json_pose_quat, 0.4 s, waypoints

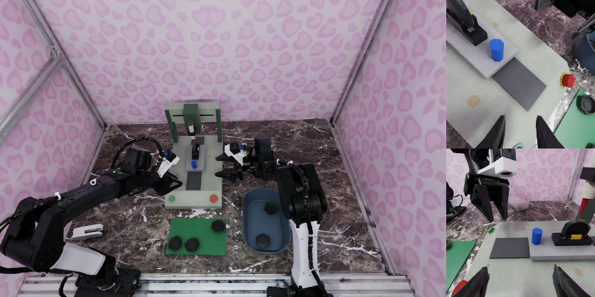R 397 -11 126, -10 99 -13, 99 10 -2, 67. L 324 136 114, 41 -61 -68, -67 -71 23, 35. Camera -123 -116 898, 62 10 -78, 12 -99 -3
{"right": {"position": [0.397, -0.011, 0.126], "rotation": [0.495, -0.510, -0.553, -0.436], "gripper": 0.067}, "left": {"position": [0.324, 0.136, 0.114], "rotation": [0.240, 0.868, -0.297, 0.317], "gripper": 0.035}}

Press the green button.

{"right": {"position": [0.397, -0.011, 0.127], "gripper": 0.068}, "left": {"position": [0.303, 0.157, 0.109], "rotation": [0.098, 0.933, -0.139, 0.318], "gripper": 0.036}}
